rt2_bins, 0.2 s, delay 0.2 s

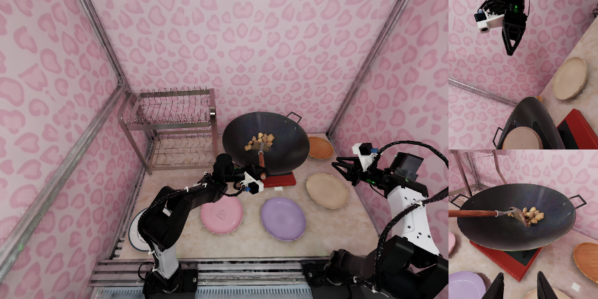R 319 -347 290, 75 59 -28, 62 -79 -2, 30. L 316 -84 248, 3 -100 -1, -45 0 -90, 18. Camera -96 80 871, 66 0 -75, -3 -100 -3

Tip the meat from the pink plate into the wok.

0 128 128 128 128 128 128 171 121 125 138 124 133 131 255
